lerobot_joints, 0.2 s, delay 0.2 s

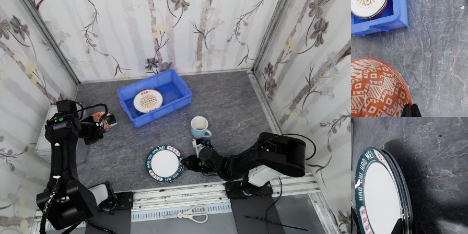R joints 62 82 8 41 1 70, 144 -34 29, 39 72 -57, 5 -63 -77, 11. L joints 16 66 61 -64 23 84, 255 309 192, 42 -27 -87, -89 -32 -33, 3. Camera -187 17 913, 56 -3 -83, -9 -100 -2
{"right_j1.pos": 62.1, "right_j2.pos": 82.1, "right_j3.pos": 7.6, "right_j4.pos": 40.9, "right_j5.pos": 0.8, "right_j6.pos": 70.0, "right_grip.pos": 12, "left_j1.pos": 15.7, "left_j2.pos": 65.5, "left_j3.pos": 61.3, "left_j4.pos": -63.9, "left_j5.pos": 23.4, "left_j6.pos": 84.2, "left_grip.pos": 3}

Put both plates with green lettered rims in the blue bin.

{"right_j1.pos": 62.0, "right_j2.pos": 74.5, "right_j3.pos": 11.1, "right_j4.pos": 28.6, "right_j5.pos": 0.9, "right_j6.pos": 68.9, "right_grip.pos": 0, "left_j1.pos": 15.7, "left_j2.pos": 65.5, "left_j3.pos": 61.3, "left_j4.pos": -63.9, "left_j5.pos": 23.4, "left_j6.pos": 84.2, "left_grip.pos": 0}
